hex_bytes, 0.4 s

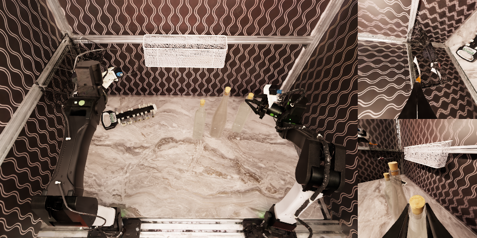R 315 617 596, -79 2 61, 61 -4 79, 29. L -328 461 535, -51 32 80, 29 94 -19, 2. Camera 892, 0 79 62, 100 0 0

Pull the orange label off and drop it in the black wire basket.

7C47FB8018147EF8116BA69372FA29651696C7FFFF
